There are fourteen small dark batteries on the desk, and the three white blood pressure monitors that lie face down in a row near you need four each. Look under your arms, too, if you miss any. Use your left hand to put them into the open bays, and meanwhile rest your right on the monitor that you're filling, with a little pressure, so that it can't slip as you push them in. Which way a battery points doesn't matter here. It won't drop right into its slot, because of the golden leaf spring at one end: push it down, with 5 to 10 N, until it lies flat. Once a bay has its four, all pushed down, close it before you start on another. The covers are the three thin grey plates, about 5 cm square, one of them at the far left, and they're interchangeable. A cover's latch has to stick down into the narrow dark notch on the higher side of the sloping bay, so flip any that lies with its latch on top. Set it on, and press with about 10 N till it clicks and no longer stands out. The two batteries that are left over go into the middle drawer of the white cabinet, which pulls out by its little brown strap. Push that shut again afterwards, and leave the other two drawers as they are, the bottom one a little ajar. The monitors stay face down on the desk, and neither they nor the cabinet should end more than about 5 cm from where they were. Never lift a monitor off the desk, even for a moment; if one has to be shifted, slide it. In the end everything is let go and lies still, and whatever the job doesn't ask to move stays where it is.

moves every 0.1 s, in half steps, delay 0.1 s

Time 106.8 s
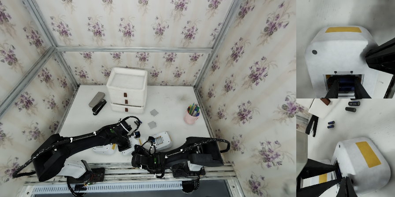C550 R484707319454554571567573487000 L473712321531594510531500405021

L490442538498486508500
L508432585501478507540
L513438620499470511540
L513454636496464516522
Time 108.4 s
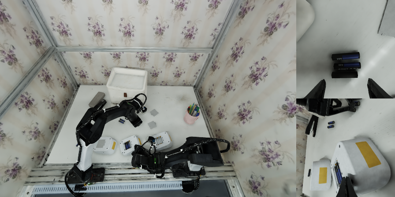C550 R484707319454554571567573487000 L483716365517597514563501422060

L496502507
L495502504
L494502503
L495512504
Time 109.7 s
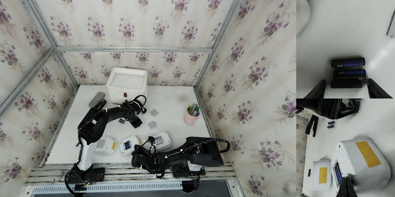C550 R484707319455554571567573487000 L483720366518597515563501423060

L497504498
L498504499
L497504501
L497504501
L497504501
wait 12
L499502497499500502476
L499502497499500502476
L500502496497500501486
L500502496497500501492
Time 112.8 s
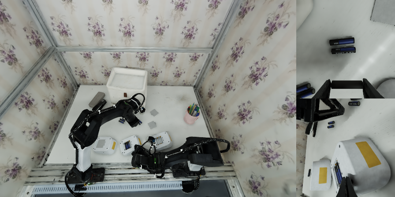C550 R484707319455554571567573487000 L479708358518597513560500420045

L482436336513544480490
L484456344513544480490
L503474385514538478490
L517492413517534478490
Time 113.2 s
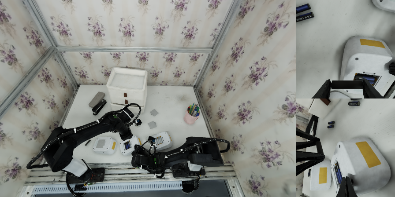C550 R484707319455554571567573487000 L473702331525596511543500410045

L522520453512522484490
L517538478505512491490
L521516500505506491490
L525496509507504488490
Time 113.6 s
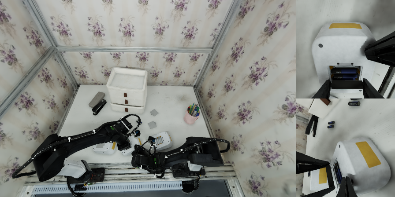C550 R484707319455554571567573487000 L471709321526596508533499406045

L525480509510504487490
L522476506510504487490
L519478504507504488490
L517478503506504490490
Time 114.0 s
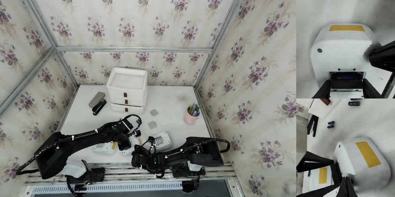C550 R484707319455554571567573487000 L472710322526596509533500406045

L517484503506502490490
L519490504506502490490
L514500503504502493490
L510508499
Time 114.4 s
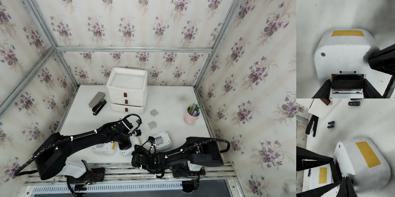C550 R484707319455554571567573487000 L474709323529595511532501405045

L508506498
L505504498
L505502498
L505500498
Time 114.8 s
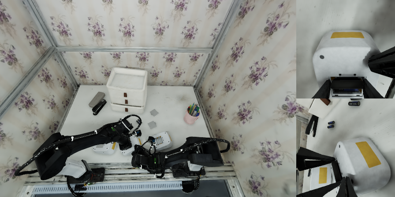C550 R484707319455554571567573487000 L474710323530595512532502405045

L504502497
L504502497
L504502497
hold
hold
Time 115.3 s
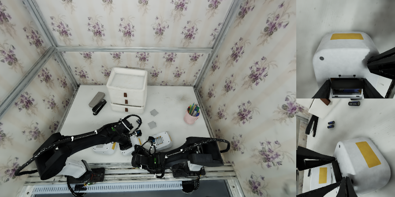C550 R484707319455554571567573487000 L475710323531594512531502405045

hold
L500500500499498502514
L500500500500498500506
hold
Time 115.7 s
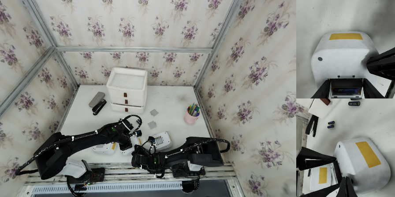C550 R484707319455554571567573487000 L475710323531594511531501405047

hold
hold
hold
hold
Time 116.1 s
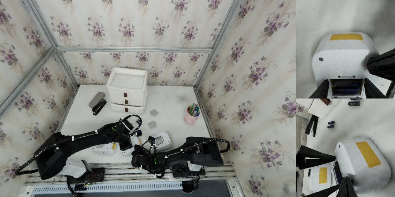C550 R484707319455554571567573487000 L475710323531594512532501405051

L487478495
L475458491
L475458491
L485466494
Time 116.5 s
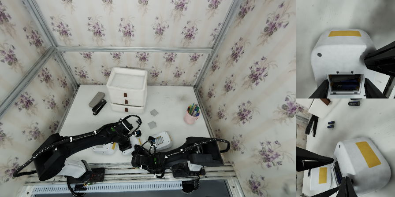C550 R484707319455554571567573487000 L473708321531595511532501405050

L497482505501502498469
L503492511503502499469
L507500513503502499484
L507512513
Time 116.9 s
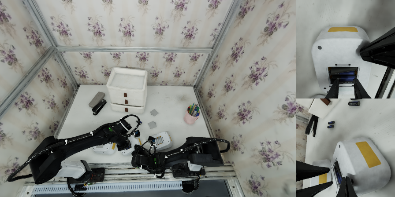C550 R484707319455554571567573487000 L472707320530595510532500405020

L507508513
L507502513
L502500508
L501500507
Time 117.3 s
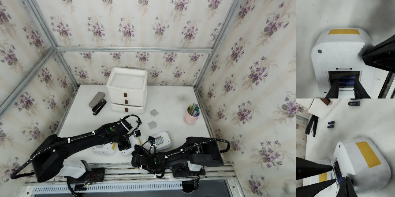C550 R484707319455554571567573487000 L473708321531595510532500405020

L499500506
L497502505
L501506507
L505510507
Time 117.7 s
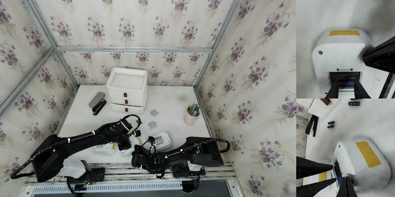C550 R484707319455554571567573487000 L474708322531594511532501405020

L504516505
L502520501
L499522497498502503500
L494526494497502505500
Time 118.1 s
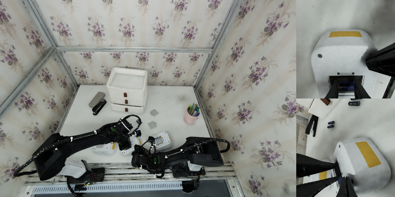C550 R484707319455554571567573487000 L474710322531594511531500405020

L494526494497500505500
L494524494497500505500
L493518492497500505500
L493516492497500505500
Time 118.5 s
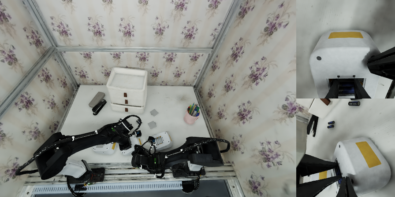C550 R484707319455554571567573487000 L474711322531594511531501405020

L491516492497500505500
L491516492497500505500
L491516492497500505500
L492516493497500505500
R497472501503502506500 L493498492495500504500
R494440503508506514500 L495480488495500502500
R514426492503508502500 L506458490481494485500
R531414481498508495500 L517434494470486467500
R548388509484524488536 L531410518461472444540
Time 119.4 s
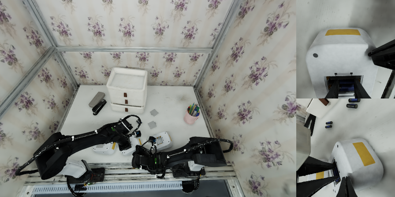C550 R487705318458558570573567487000 L474710321533594506532495405020

R558368539470540488536 L542398531452464427540
R558378590459556484524 L542400540447460418533
R563404620453564478500 L545400543447458415512
R571434631449566469500 L546400549450460413506
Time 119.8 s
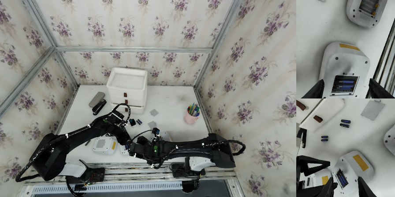C550 R495688326480572566576554463035 L476699328560580498546464419067

R571448631450562463500 L542404551451462411500
R559454632454558467500 L536404550456464411500
R549456638462556474500 L531398554460464411500
R528494619476544486500 L528388552459462410500
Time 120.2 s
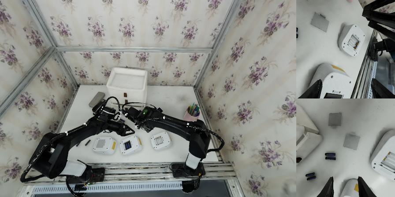C550 R505682350519588543563522426035 L480690337587550502542429443070

R509528599490532494500 L522382551455458408500
R496558560501520503500 L517398544448460416500
R475566548510512510500 L510412540440460418500
R471570539517510514500 L509448525438466435500
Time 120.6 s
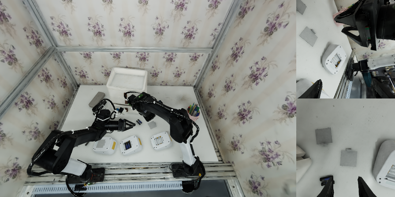C550 R511691363536590524552502414035 L482683342597521513524408470070

R472576537519508515500 L508480514439474450500
R484580516509508508500 L507476508461484464500
R498576499499508502500 L504462509486490476500
R492546507504508505500 L503452511503494483500
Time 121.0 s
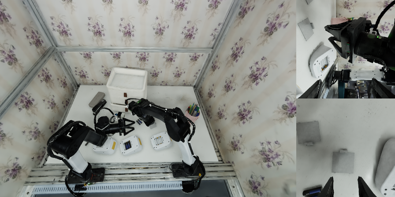C550 R513705360540590518550494414035 L483685344597509520508400504070

R483518518510508510500 L502466508506496490500
R473496531519506515500 L502474505507496492500
R472490533521506516500 L502478505506496494500
R474490534522506514500 L503484504505498496500
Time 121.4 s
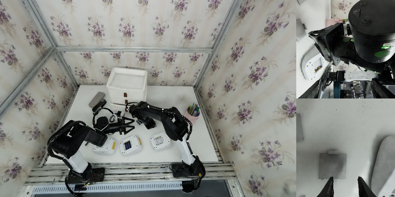C550 R514710357543589512549487414035 L483682345597504522504400504070

R474488534522506514500 L502490501
R477488533520504513500 L502492501
R482488529517502510500 L502494501
R487486523512500507500 L502496501
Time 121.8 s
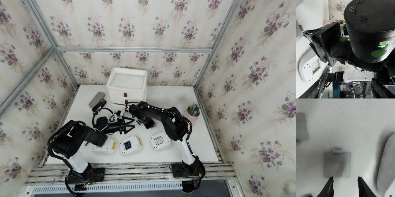C550 R512711359540590514548493412035 L483681345597503523502400503070

R493484517509500505500
R496484511505500503500
R498486508 L500496500
R500488504
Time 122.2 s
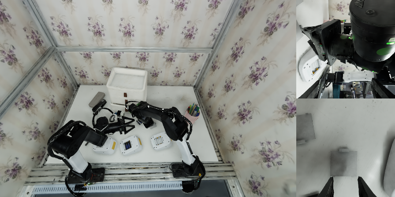C550 R511711361539591518548497412035 L483681345597503523502400503070

R502492501
hold
hold
hold
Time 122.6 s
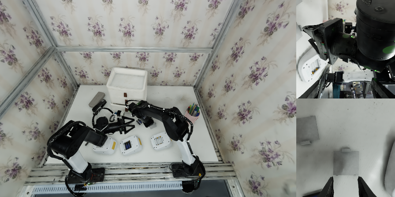C550 R511709362538591519548499412035 L483680345597502523502400502070

R502502497
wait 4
R512514511502500501500
R521526523505502503500
R538538530
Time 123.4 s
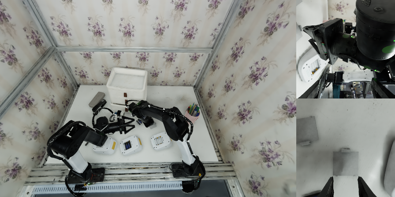C550 R511709362538591519547499412035 L483680345597502523502400502070

R549546532502502501500
R540538522500498500500
R530528517500496500500
R512518507
